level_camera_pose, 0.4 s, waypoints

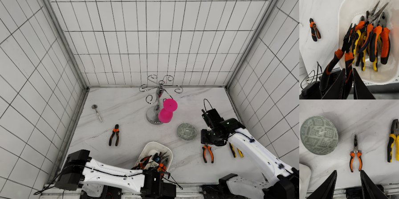R 301 754 355, 4 97 26, 99 -1 -14, 50. L -43 765 185, -16 88 45, 83 37 -42, 15. Camera 884, -1 76 65, 100 1 0
R575688339504597526599499486050 L489691296484588545583537458015

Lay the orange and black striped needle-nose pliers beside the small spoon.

L488689298483586548583539460000
